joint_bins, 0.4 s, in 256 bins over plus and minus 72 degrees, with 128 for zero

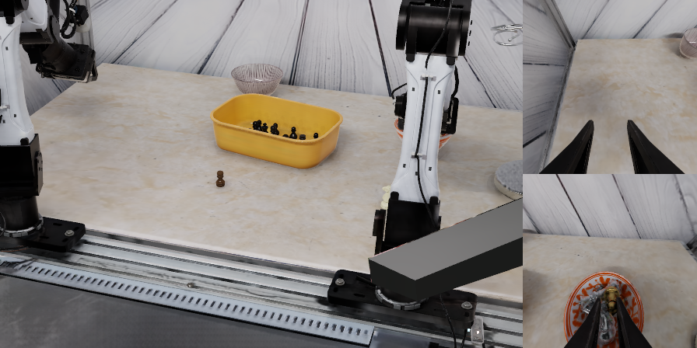R joints 4 113 51 35 -1 0, 509 -267 83, 89 7 -44, 8 -100 1, 23. L joints 20 98 55 2 15 13, 441 422 111, 76 0 -65, 0 -100 0, 43. Camera -965 -406 731, 84 27 -47, 30 -95 0

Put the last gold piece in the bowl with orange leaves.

128 103 118 103 130 130 60 128 128 128 128 128 128 116
